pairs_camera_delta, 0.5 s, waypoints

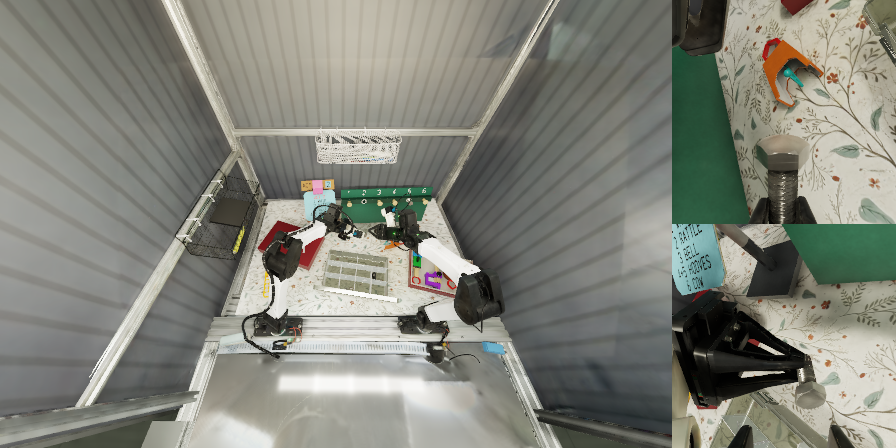R 174 32 872, -65 -8 76, 75 10 65, 37. L 111 43 946, 83 23 51, -30 95 6, 15. Camera 897, -2 -61 -79

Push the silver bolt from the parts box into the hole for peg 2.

R: position x=+0 y=+1 z=-1 rotation rx=-0.3 ry=-0.1 rz=+0.0 grip=+1 | L: position x=+2 y=-23 z=-25 rotation rx=+3.4 ry=+4.0 rz=-1.4 grip=-15
